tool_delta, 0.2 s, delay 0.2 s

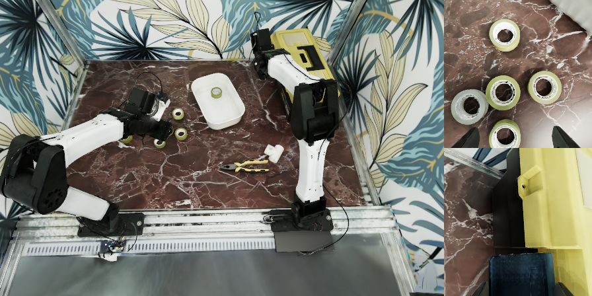R 209 690 725, 40 66 64, 82 -57 8, 53. L -205 753 487, 22 85 47, 91 0 -42, 63. Camera 842, 1 88 47, 100 -1 0

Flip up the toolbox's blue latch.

R500492493513498502495 L478491502503501496501
